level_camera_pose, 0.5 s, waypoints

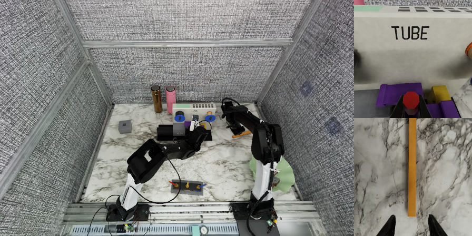R 379 810 552, 47 87 16, 31 1 -95, 41. L 99 744 551, 8 29 96, 100 -3 -7, 16. Camera 887, 0 78 63, 100 1 0
R595702388547587516531501405041 L525686388508529596600497493016

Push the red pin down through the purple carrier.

R595703388548586516530500405042 L525691388502530595600500498000
